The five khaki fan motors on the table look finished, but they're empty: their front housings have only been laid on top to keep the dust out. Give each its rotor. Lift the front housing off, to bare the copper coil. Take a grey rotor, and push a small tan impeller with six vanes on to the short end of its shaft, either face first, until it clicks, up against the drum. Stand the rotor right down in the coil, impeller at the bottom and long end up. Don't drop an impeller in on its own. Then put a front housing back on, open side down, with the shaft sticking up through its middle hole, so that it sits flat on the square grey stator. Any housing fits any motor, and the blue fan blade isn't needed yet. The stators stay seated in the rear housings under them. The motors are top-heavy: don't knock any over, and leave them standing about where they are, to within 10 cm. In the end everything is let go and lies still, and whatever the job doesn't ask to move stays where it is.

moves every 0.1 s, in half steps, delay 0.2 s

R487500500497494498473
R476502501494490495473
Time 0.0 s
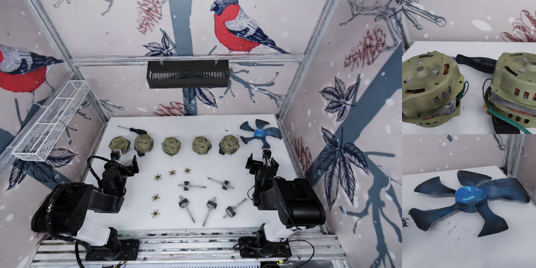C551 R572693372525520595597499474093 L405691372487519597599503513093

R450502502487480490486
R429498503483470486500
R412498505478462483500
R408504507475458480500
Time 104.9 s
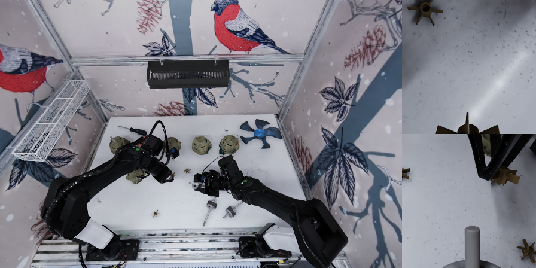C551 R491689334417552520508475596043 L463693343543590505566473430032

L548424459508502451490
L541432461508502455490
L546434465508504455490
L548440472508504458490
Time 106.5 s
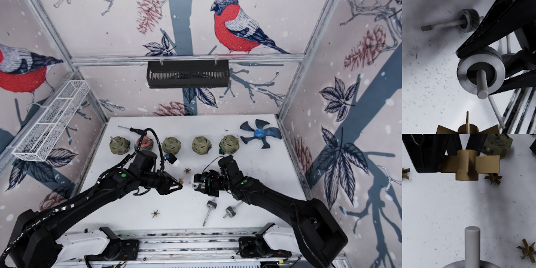C551 R491689334417552520508475596043 L476681330576564511553449432032

L516482500506506492490
L514482501508506493490
L516482500508506493490
L513484500508504493490
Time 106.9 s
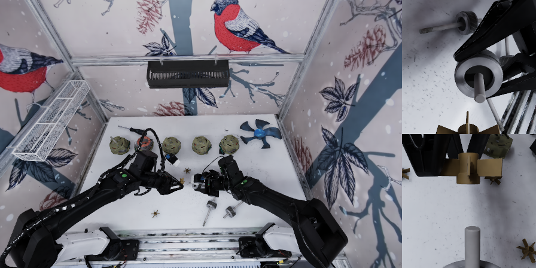C551 R491689334417552520508475596043 L476681330576564511553449432032

L510486500505504494490
L506488502504502495490
L503492500
L500494500
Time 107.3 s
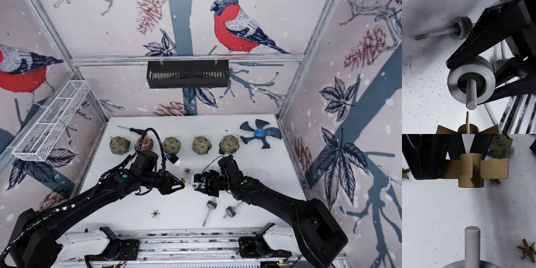C551 R491689334417552520508475596043 L478679330578562511551449430032

L500496500
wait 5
L504502501
L510506503
L515510504
L515516504
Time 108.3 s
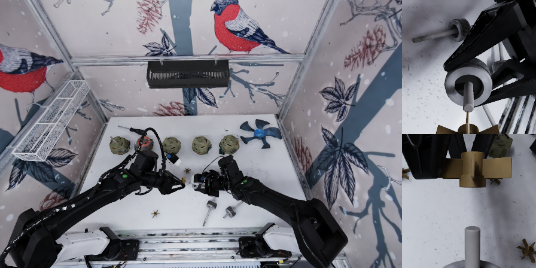C551 R491689334417552520508475596043 L478679330578561511550449429032

L516522505
L509524505
L508526506496496505490
L508528506496496505490
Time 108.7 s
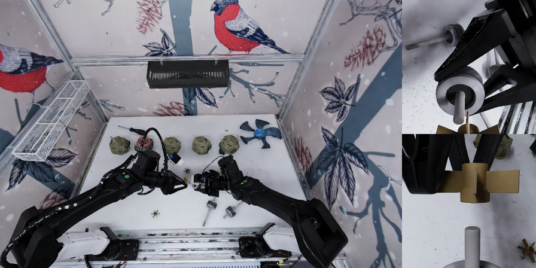C551 R491689334417552520508475596043 L481679330580559511547449428032

L505528507496496505490
L502526504498494506490
L496522505498494506490
L498522503497494508490
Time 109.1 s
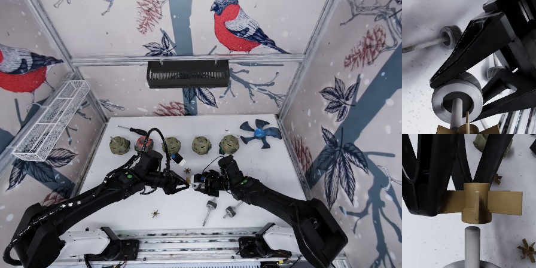C551 R491689334417552520508475596043 L483679330580559510546449428032

L495522503495494506490
L495522503495496506490
L496520502496496505490
L496516502
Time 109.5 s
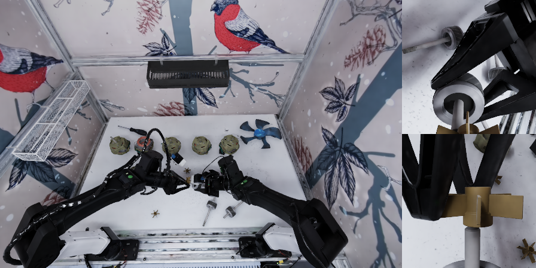C551 R491689334417552520508475596043 L483680330580559511547449428032

L497508500
L500502503
hold
hold
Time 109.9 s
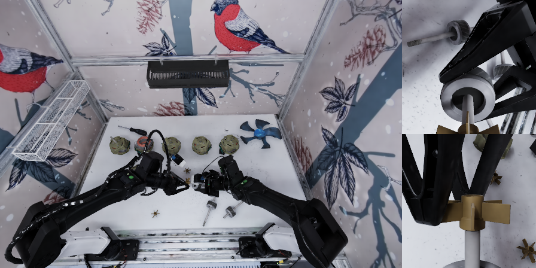C551 R491689334417552520508475596043 L482682330578561511550449430032

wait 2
L503502500
L507506501
L512510501
L514512501
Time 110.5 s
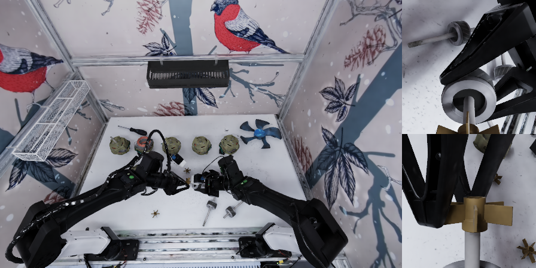C551 R491689334417552520508475596043 L482682331579561511550449430032

L514512501
R497494498 L517512501
R494490498 L520512500
R492488497502496504490 L521510499
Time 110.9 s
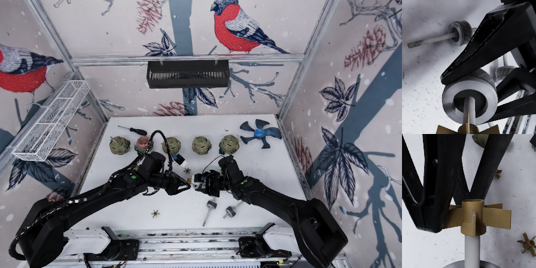C551 R492690334418554521509476597043 L484684331578561511550449430032

R490486497502494507490 L522510497
R485482496504492508490 L524510499
R485478496505492509490 L524508499
R482474496507492511490 L527508498502504497490
